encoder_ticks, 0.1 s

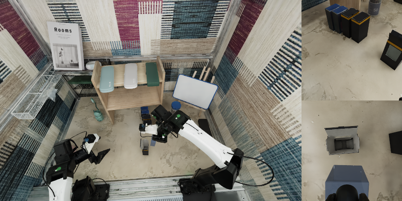R joints 44 84 87 -72 -12 -38, 213 -67 228, 10 39 -92, 99 -15 4, 23. L joints 18 34 36 -49 55 42, 195 218 211, 61 -67 -43, -75 -67 -1, 92. Camera -83 -31 900, 64 -4 -77, -6 -100 0
2544,3000,3035,1224,1912,1620,23,2249,2432,2463,1490,2678,2530,92

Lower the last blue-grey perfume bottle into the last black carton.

2570,2990,3027,1251,1933,1648,17,2249,2432,2463,1490,2678,2530,92
